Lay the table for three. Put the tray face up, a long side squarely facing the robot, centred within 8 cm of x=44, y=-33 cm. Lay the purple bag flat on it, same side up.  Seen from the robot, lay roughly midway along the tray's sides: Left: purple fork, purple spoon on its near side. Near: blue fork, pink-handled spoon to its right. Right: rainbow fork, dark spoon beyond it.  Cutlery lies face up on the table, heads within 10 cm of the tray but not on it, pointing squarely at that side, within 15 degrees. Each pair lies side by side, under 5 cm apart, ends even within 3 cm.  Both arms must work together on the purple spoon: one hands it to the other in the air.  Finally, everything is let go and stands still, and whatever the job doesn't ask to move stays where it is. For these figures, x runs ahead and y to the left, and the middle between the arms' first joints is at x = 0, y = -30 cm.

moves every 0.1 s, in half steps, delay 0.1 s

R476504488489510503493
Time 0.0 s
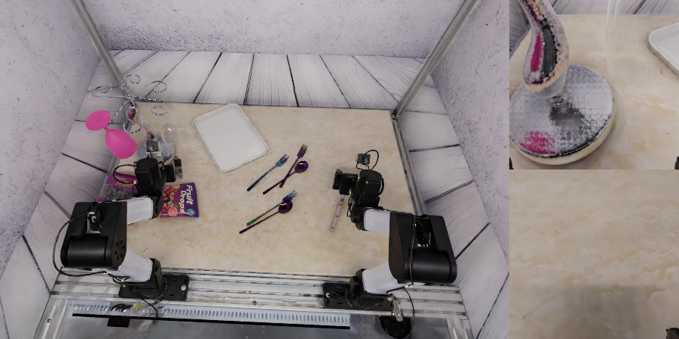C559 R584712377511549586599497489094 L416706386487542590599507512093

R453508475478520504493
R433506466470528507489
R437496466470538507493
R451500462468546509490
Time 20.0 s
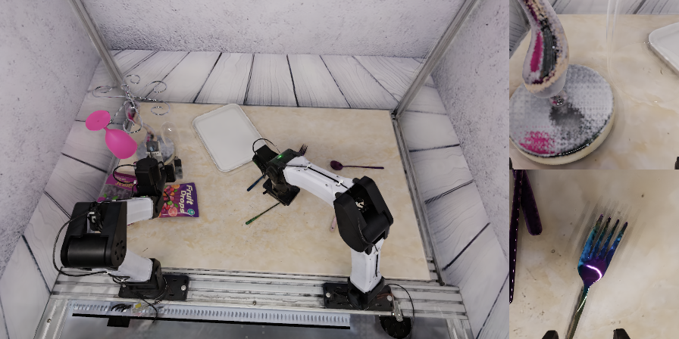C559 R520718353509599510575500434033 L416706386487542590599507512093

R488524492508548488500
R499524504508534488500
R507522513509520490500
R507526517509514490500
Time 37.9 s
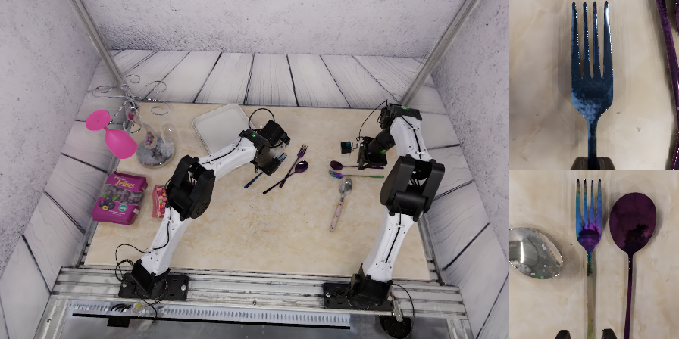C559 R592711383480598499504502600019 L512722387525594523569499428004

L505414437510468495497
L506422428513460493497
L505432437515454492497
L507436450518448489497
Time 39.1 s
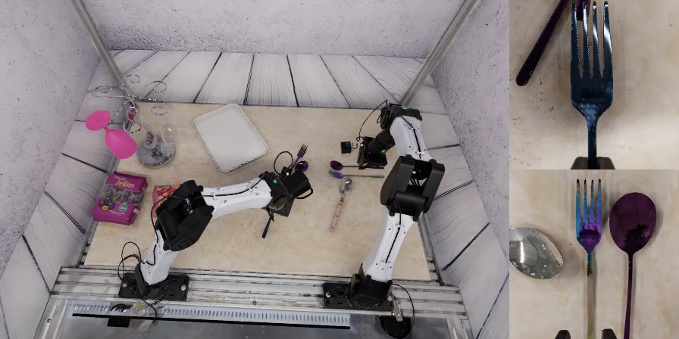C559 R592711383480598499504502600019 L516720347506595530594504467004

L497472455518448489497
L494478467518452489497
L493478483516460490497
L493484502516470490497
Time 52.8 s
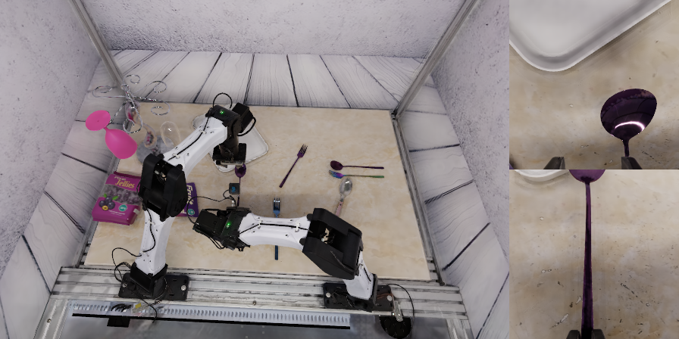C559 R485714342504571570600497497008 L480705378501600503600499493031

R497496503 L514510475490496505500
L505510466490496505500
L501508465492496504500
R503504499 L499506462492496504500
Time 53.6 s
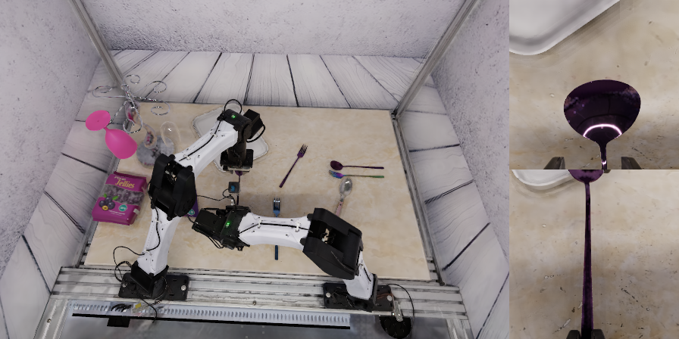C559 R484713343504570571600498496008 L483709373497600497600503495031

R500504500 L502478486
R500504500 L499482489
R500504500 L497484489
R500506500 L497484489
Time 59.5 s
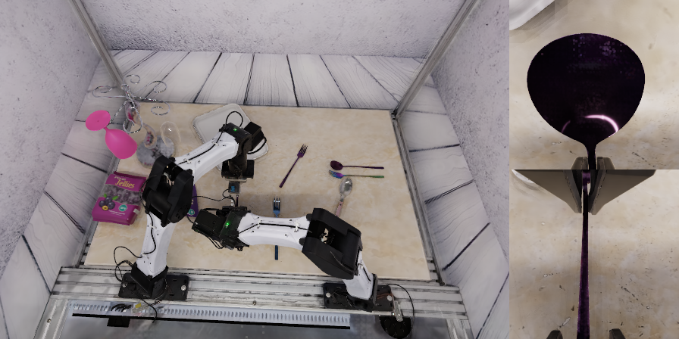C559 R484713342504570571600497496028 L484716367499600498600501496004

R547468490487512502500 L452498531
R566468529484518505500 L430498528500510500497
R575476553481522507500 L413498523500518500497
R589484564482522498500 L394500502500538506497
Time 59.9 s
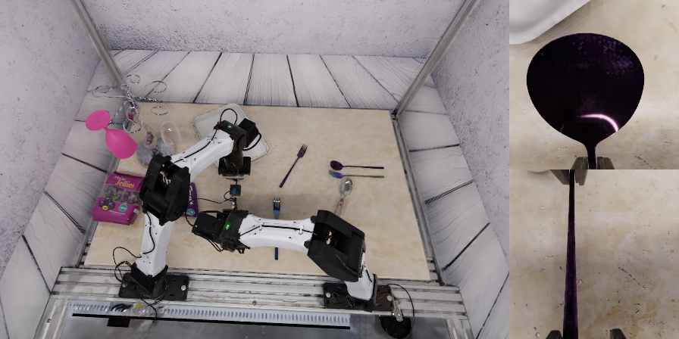C559 R484712339502575566600502495029 L482715371505600499600495498004

R608488570483522488500 L376508480499554516497
R631492577484522478500 L359516455493566527496
R615498568480518483500 L378510455494564519497
R577498549478510495500 L410496465499564508497
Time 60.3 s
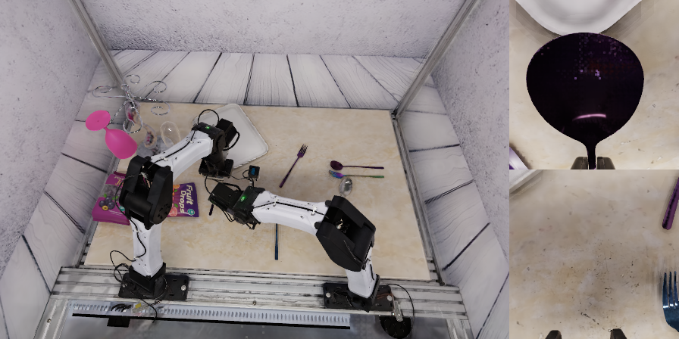C559 R498712353512581558598501479029 L465716368501600498598498479004

R556498543479506502500 L426490470504564501497
R550496547479506506500 L427490473504562499497
R552498554479508506500 L427494473504562499497
R555506553477508505500 L427496473503562499497
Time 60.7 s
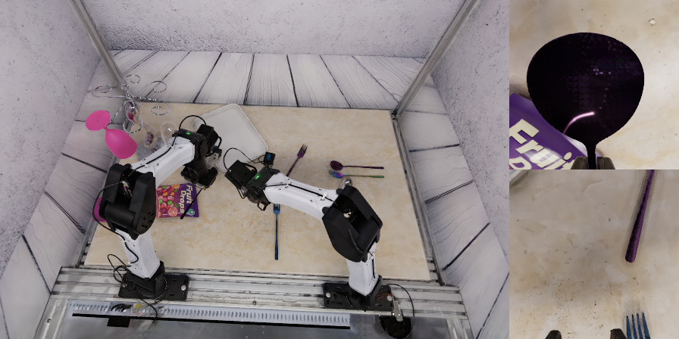C559 R509712363515585550596499472029 L453715361499600497588499452004

R551516552475506505500 L429498471503562499497
R550524547472506504500 L452500485503546499497
R551526545471506506500 L477500495503530499497
R551522545473506506500 L494500505503516499497
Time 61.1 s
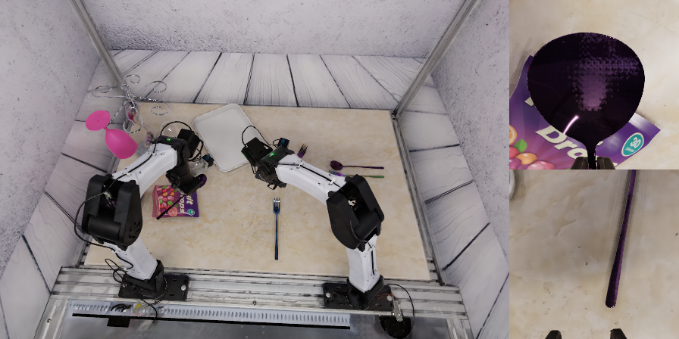C559 R518712374516589542593500464029 L442714357499600498573500432004

R551520543473508506500 L499502504501508498497
R551520545472508508504
R549522543472508508500
R551528539472506508500
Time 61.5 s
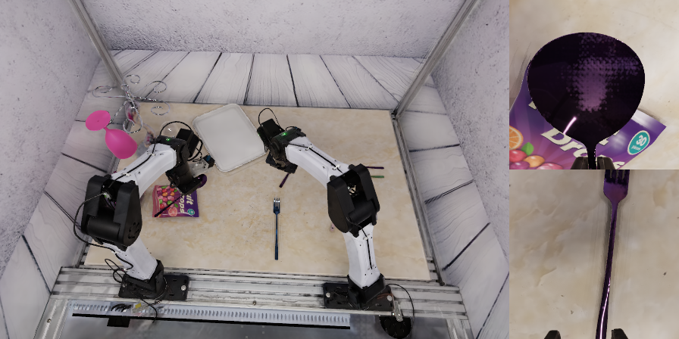C559 R526713386515593533590500457032 L442714357499600499570500428004

R551532537472506508500
R545544531472506508500
R538550525474506509500
R525546506477502507500
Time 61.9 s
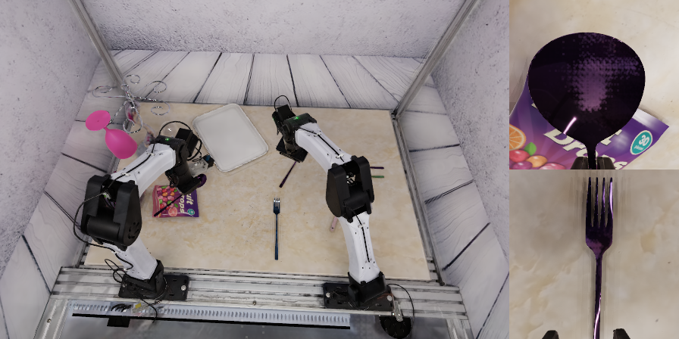C559 R535716396514596525587500450033 L442714358499600499569500428004

R509548492482498505500
R498546485488496505500
R496544486491496503500 L501502498
R496548486492496504500 L501502498
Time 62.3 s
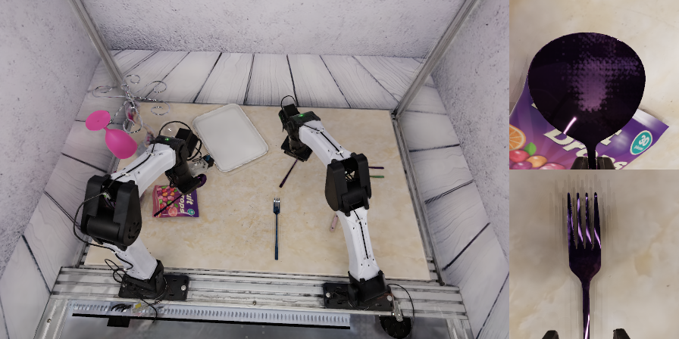C559 R539722398513597519586499448033 L442714358499600499570500428004

R495544488492498504500
R495542488493498502500
R495538488493498502500
R498540487493498502500
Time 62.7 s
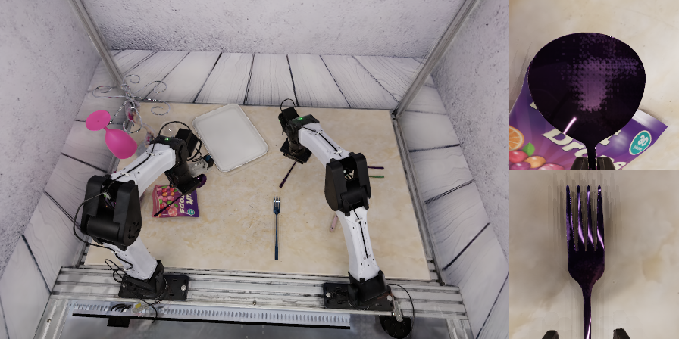C559 R538725398512597519586499449033 L442714357499600499570500428004

R498540485491498501500
R498540485491498501500
R498538485491498501500
R498532485491498501500
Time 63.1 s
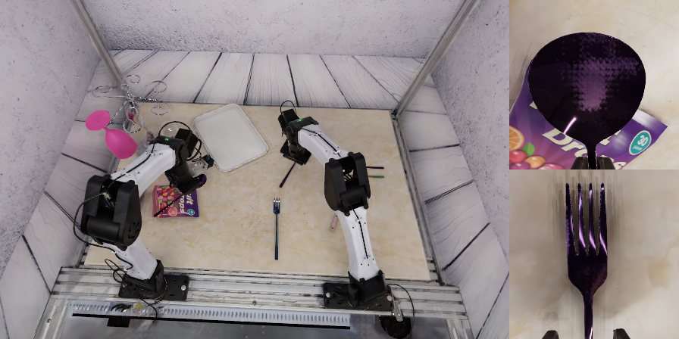C559 R538727398512597519586500449033 L442714357499600499570500428004

R499530483491498501500
R499526483491498501500
R499526483491498501500
R497524482491498501500
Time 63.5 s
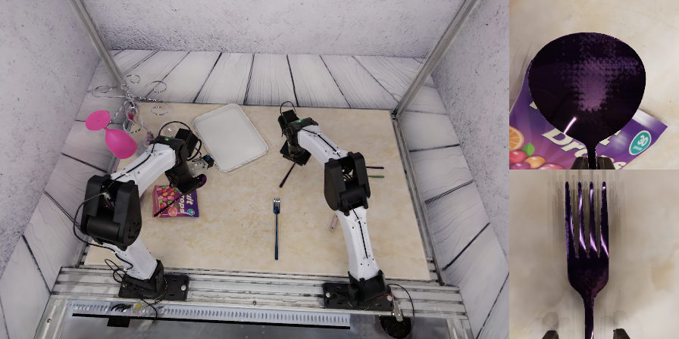C559 R538728398512597520586500449033 L442714357499600499570500428004

R499524483491498501500
R498522485491498501500
R499516489494498500500
R498508493
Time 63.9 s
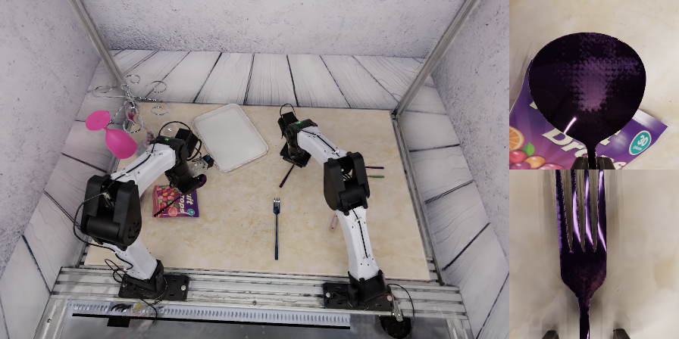C559 R538730397512598517586499449033 L442714357499600499570500428004

R500506494
R500506494
R500506494497500501468
R500506494497500501468
R502506492496500499487
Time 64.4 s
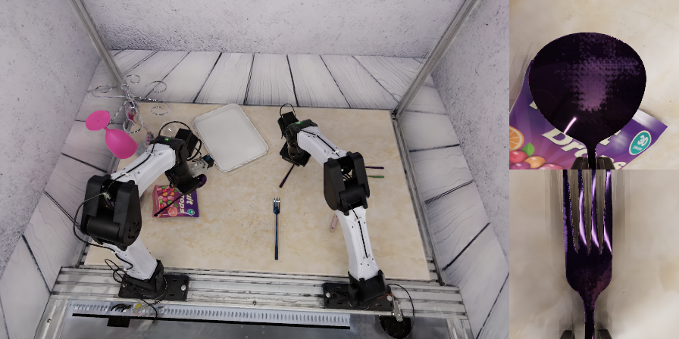C559 R538730398511598518586500449009 L442714357499600499570500428004

R501506490
R503506490
R502506492
R502484494
R501464492
R502440494
R500418500
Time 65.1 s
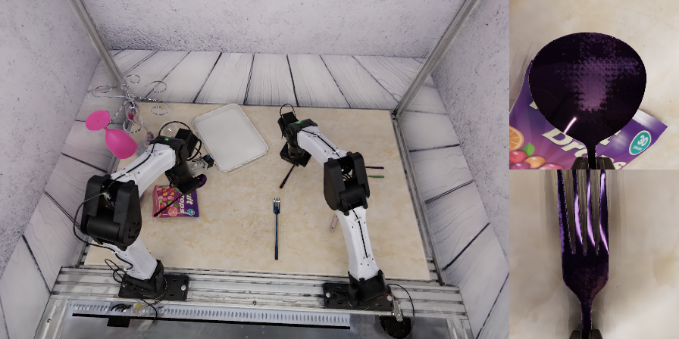C559 R538730396511598515586498450005 L442714357499600499570500428004

R495398509506500502497
R494392506508498502497
R481406479506494500497
R468422456506488500497
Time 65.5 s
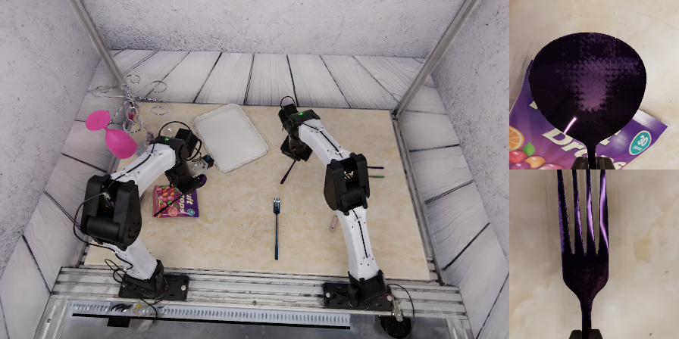C559 R538720396511599513586497450005 L442714357499600499570500428004

R454434439508484501497
R445432436513482504497
R443434448519484506497
R442442457522486509497
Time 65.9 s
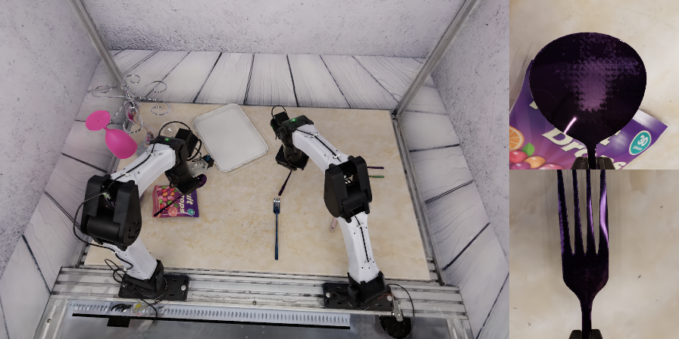C559 R532719382513599507590491458005 L442714357499600499570500428004

R443450461522486509497
R442454459520486509497
R439454460520488509497
R440454458522488511497
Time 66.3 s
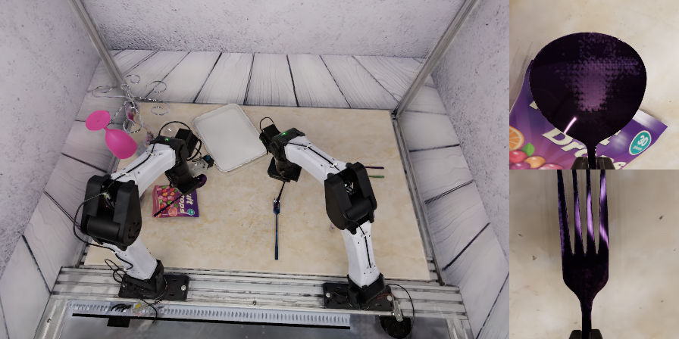C559 R525719370512599509594492468005 L442714357499600499570500428004

R440454458522490511497
R442454457522490511497
R439454460522492511497
R440458456520492510497
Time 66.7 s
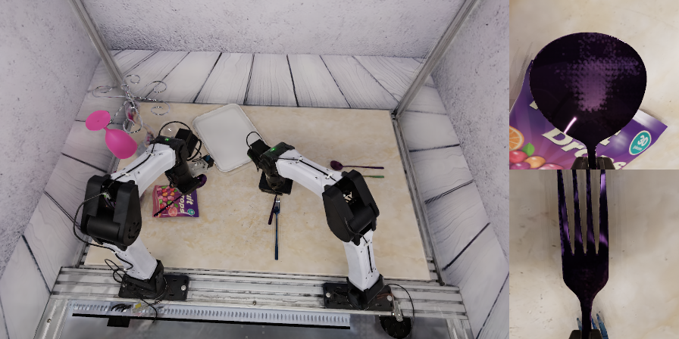C559 R517719359511599510597492477005 L442714357499600499570500428004

R440458456517492512497
R443460455517492512497
R441460454517492512497
R442460452517492512497
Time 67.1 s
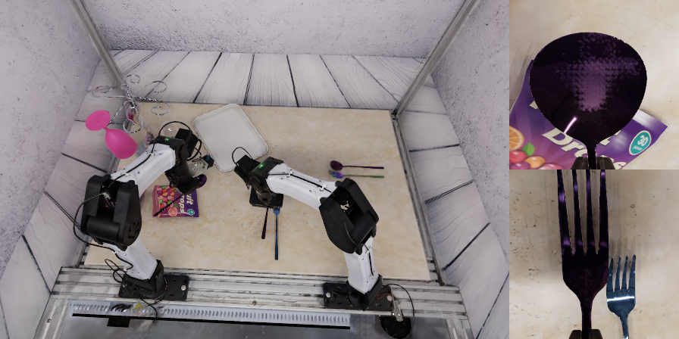C559 R509720348509599512599492486005 L442714357499600499570500428004

R439464454517490512497
R441468454517492512497
R444480459517494514497
R450486467517496514497
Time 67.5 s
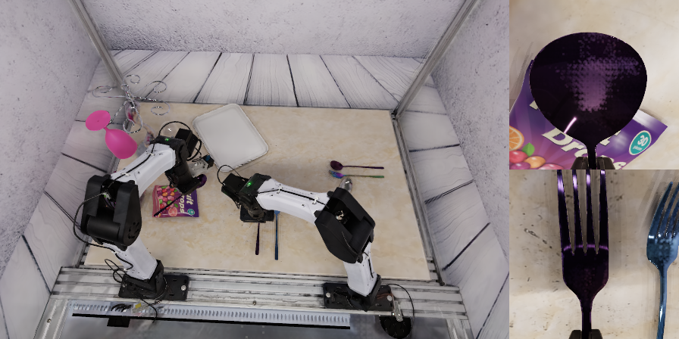C559 R502722336508599512600493495005 L442714357499600499570500428004

R459482483517498514497
R468486502517502514497
R474490515517504514497
R479496521515506513497
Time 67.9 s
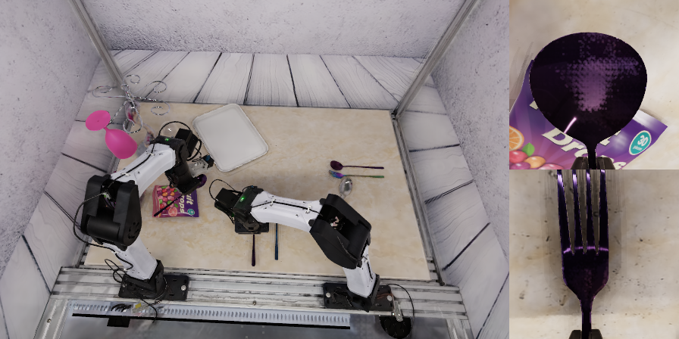C559 R498725330507599513600493499005 L442714357499600499570500428004

R481496521515506511497
R479494521513504511497
R481496519514504509497
R482496517512504508497
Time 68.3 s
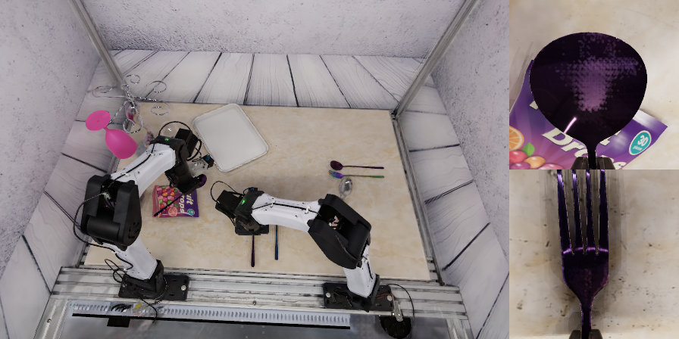C559 R498728330505599515600496499005 L442714357499600499570500428004

R484500516513504506497
R484500516511504506497
R484498516511504506497
R484494516511504506497
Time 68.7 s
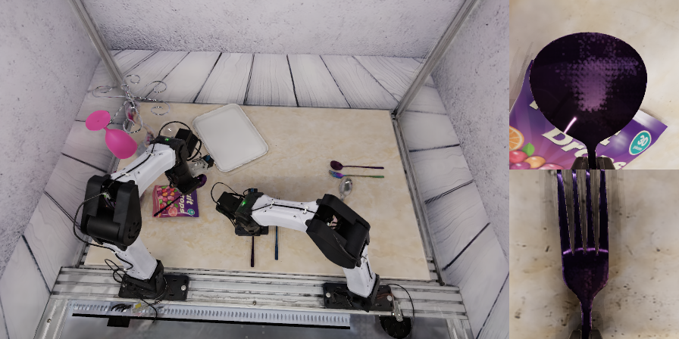C559 R497730330504599516600496499005 L442714357499600499570500428004

R487494515509504505497
R489494513509504505497
R490494512507504504497
R491492510507504504497
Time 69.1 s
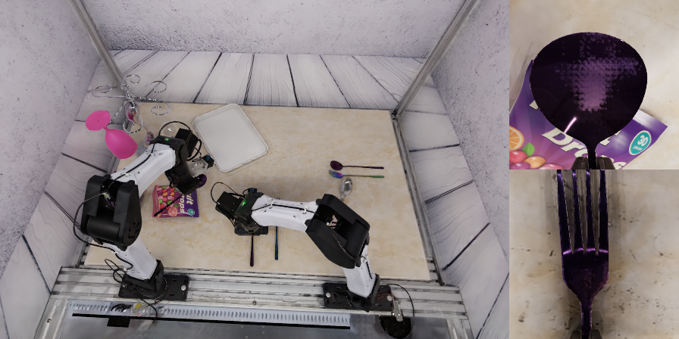C559 R497730331503599517600497498005 L442714357499600499570500428004

R491492510507504504497
R493492508508504502497
R493492508506502502497
R494492506
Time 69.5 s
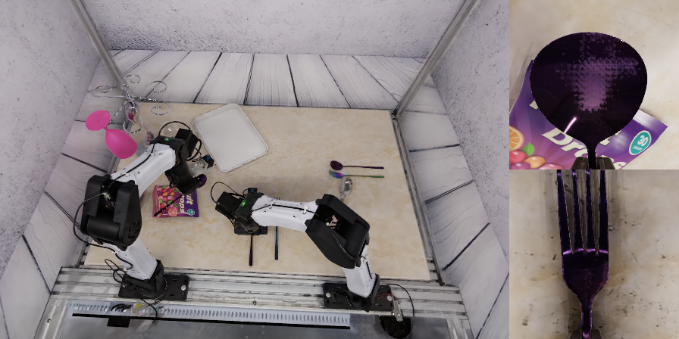C559 R496730331503598518600498497005 L442714357499600499570500428004

R496494505
R496494505
R496494505
R495494503
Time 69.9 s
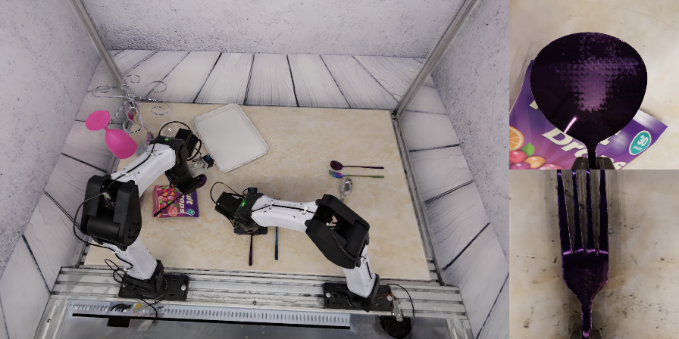C559 R496730332503598519600498496005 L442714357499600499570500428004

R495494503
R496496501501500503516
R495498503501500503516
R496470501501500503512
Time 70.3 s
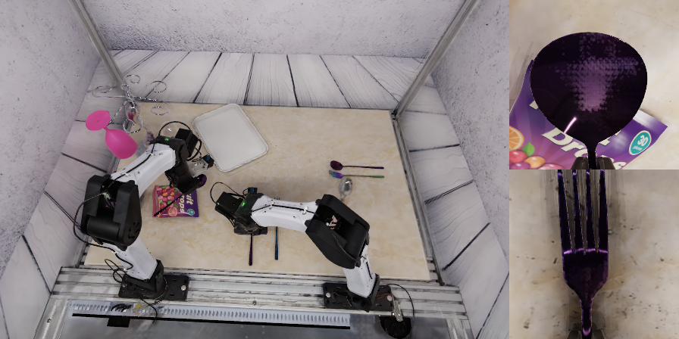C559 R496730332503598519600498497013 L442714357499600499570500428004

R497442501
R497416503
R501398504
R509408526498512508500
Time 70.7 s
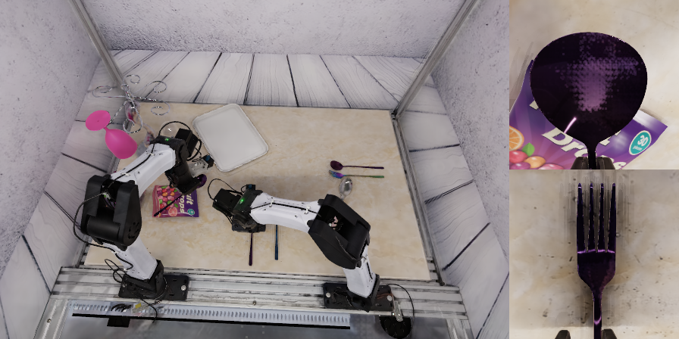C559 R494724333502598520600499497019 L442714357499600499570500428004

R517426547494522511500
R523456566491532514500
R526476577490538518500
R518492575490538520505
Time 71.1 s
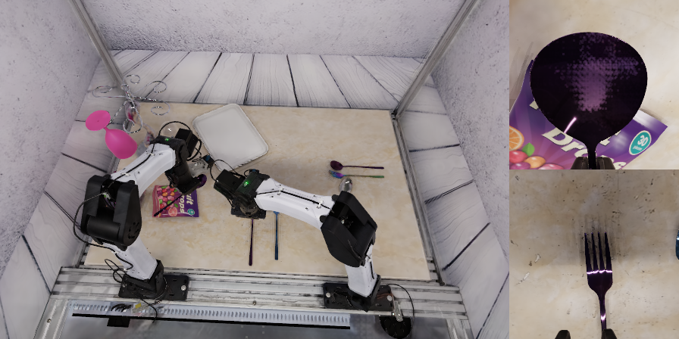C559 R495713342498598521599505486019 L442714357499600499570500428004

R508504574490536520505
R504512573491536522505
R501512578493536523500
R499508582496536526500
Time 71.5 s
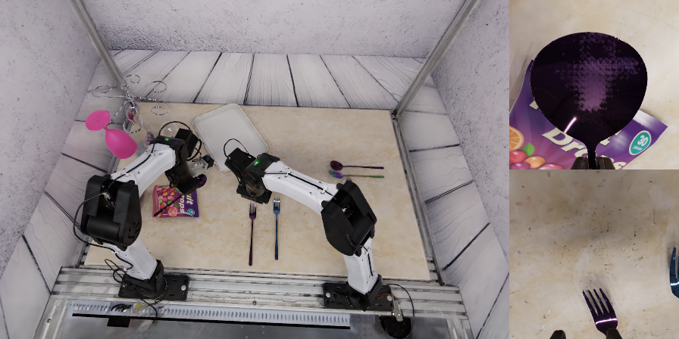C559 R498713354494598520593512466025 L442714357499600499570500428004

R496506587498536527500
R496506587500536527500
R496506587500536527500
R497506589502536528506
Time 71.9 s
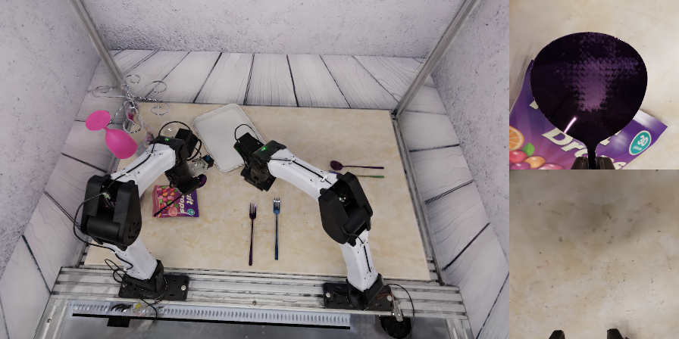C559 R499714368488597522583522449026 L442714357499600499570500428004

R496506591504536528506
R496506591506536527505
R496506593508536528500
R496508593509536526500
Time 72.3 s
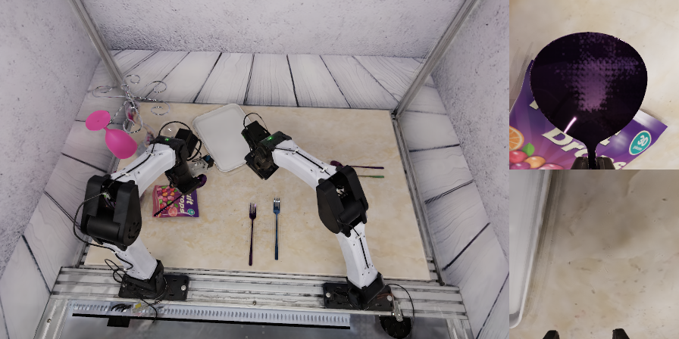C559 R500715382483595528570532436032 L442714357499600499570500428004

R497510596509534526500
R497508568506524521500
R498516560507522519500
R498522552507518517500
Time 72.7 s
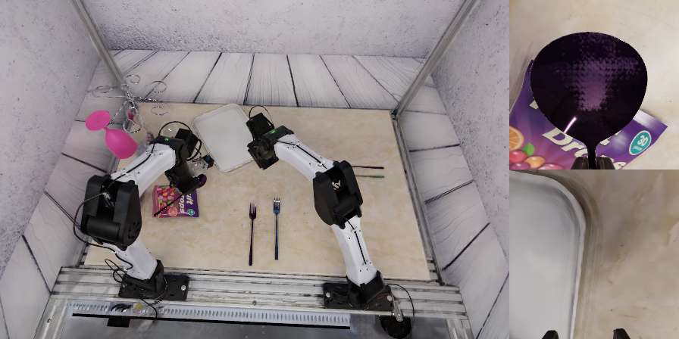C559 R501717394480592535555540427033 L442714357499600499570500428004

R496526553508518515500
R497520543507512513500
R498520533505508510500
R497516524506504508500
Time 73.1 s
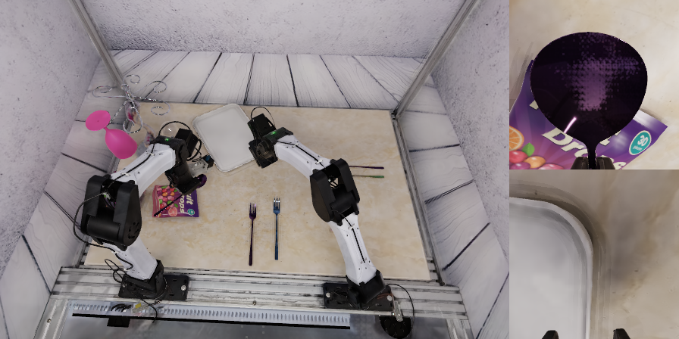C559 R501721399479590538548543424033 L442714357499600499570500428004

R498520518504502508500
R502528513
R504538508
R507542504
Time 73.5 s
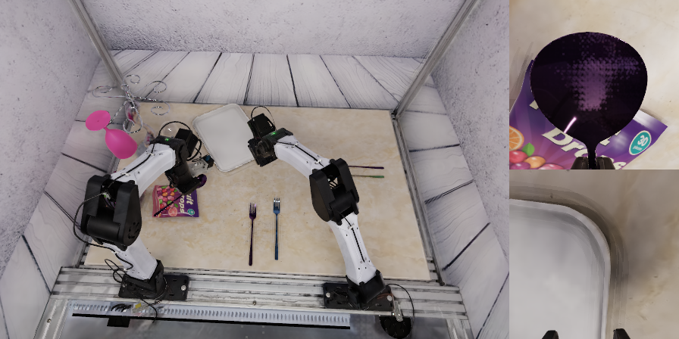C559 R499721401477588541546547425033 L442714357499600499570500428004

R507544504
R507540504
R507532504
R508526502
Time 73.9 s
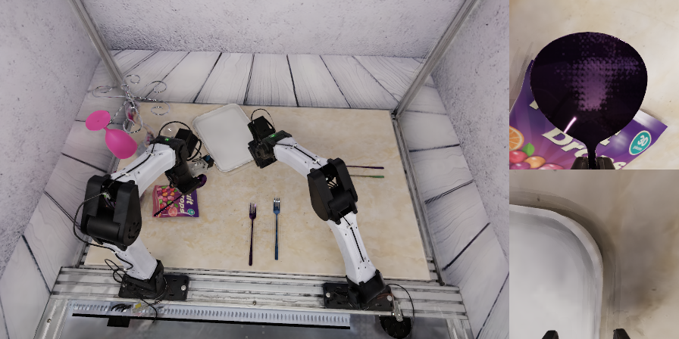C559 R499725401477588541546547425033 L442714357499600499570500428004

R508522502
R506522500
R506522500
R506522500
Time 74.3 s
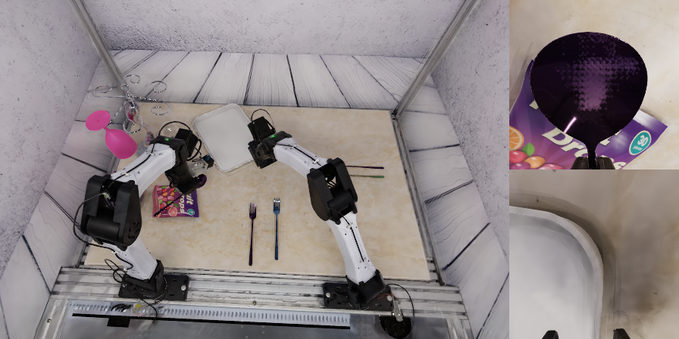C559 R499725401477588541546547425033 L442714357499600499570500428004

R506518500
R502512501
R500506500
hold
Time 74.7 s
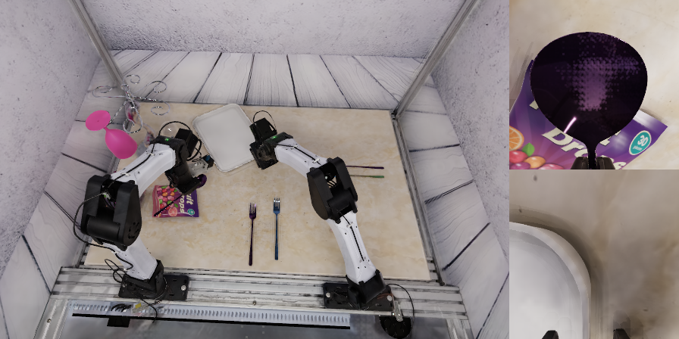C559 R501728402476589540545546424033 L442714357499600499570500428004

hold
hold
hold
hold
R501508498501502498483
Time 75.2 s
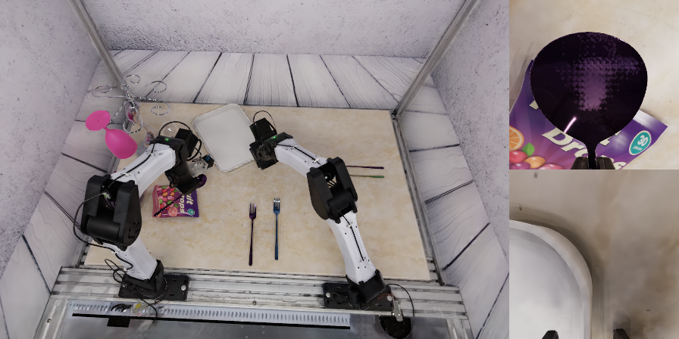C559 R500728402476588540545547424033 L442714357499600499570500428004

R501516498501502498483
R501520498501502498475
R499520502501500498484
R503518497
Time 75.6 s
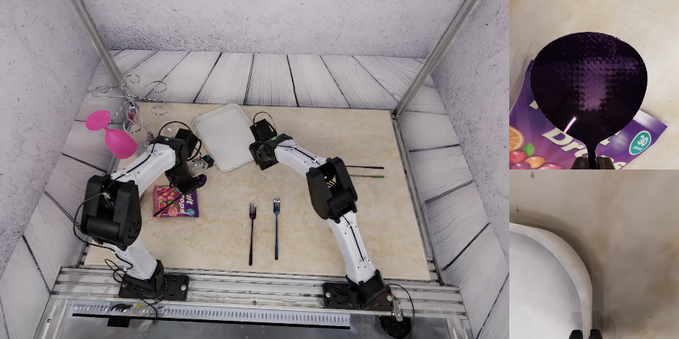C559 R500729402475588541544548424005 L442714357499600499570500428004

R503518497
R502488494
R502460494
R504430495
R504402499
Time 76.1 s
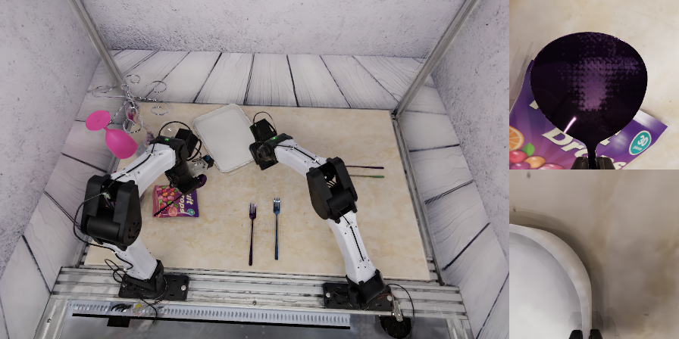C559 R501728401476589539544546423005 L442714357499600499570500428004

R518386504504492499497
R529374507508484502497
R551380512511470506497
R569378515515460507497
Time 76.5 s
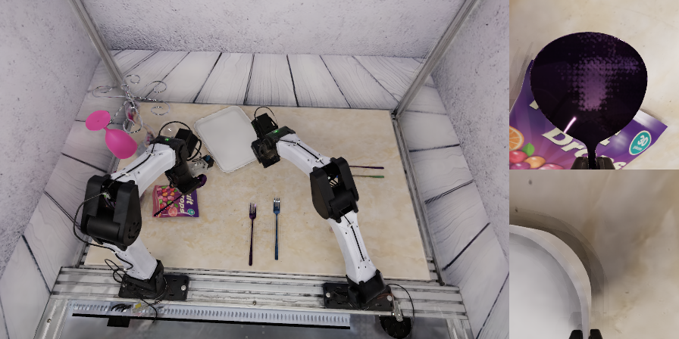C559 R504724399478592533548539422004 L442714357499600499570500428004

R575388515518452510497
R573402515519446512497
R563416512521440513497
R556424509520436515497
